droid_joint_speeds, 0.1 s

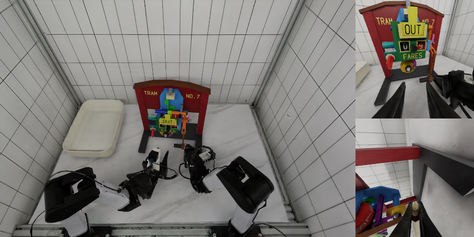R joints 37 99 28 49 26 105, 369 -118 76, 93 15 -34, -34 2 -94, 11. L joints -63 100 30 72 -44 2, 290 3 167, 95 -32 1, -32 -95 -1, 40. Camera -120 -62 880, 64 0 -76, 0 -100 0

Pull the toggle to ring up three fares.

[-0.02, 0.09, -0.01, 0.09, -0.01, -0.01, 1.00, 0.00, 0.00, 0.00, 0.00, 0.00, 0.00, 0.56]
